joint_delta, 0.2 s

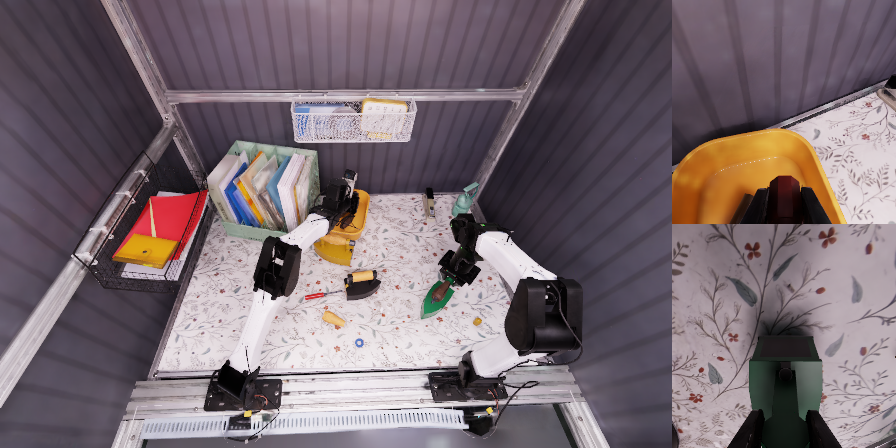R joints -2 90 67 -66 0 44, 275 -313 102, 0 0 -100, -72 -69 0, 24. L joints -28 145 123 -1 2 -1, 624 -33 141, 79 -46 -40, -49 -87 4, 18. Camera -118 57 883, 63 -2 -78, -4 -100 0

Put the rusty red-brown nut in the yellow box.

R500500500500500500491 L506570527464515513493
